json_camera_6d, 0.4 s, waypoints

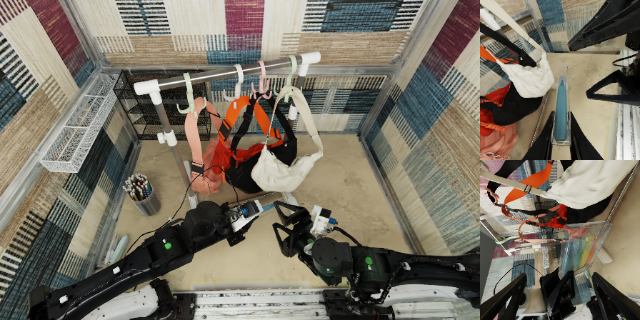R 101 151 627, -55 -50 67, 7 77 64, 92. L 35 152 655, 77 -17 61, 45 83 -33, 19. Camera 881, -1 -62 -78
{"right": {"position": [0.101, 0.151, 0.627], "rotation": [0.831, -0.401, 0.386, 0.073, 0.766, 0.639], "gripper": 0.092}, "left": {"position": [0.035, 0.152, 0.655], "rotation": [0.454, -0.527, -0.718, 0.445, 0.833, -0.329], "gripper": 0.019}}

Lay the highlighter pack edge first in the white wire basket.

{"right": {"position": [0.104, 0.158, 0.639], "rotation": [0.841, -0.429, 0.329, 0.136, 0.758, 0.638], "gripper": 0.092}, "left": {"position": [0.041, 0.132, 0.630], "rotation": [0.328, -0.549, -0.769, 0.482, 0.797, -0.364], "gripper": 0.000}}
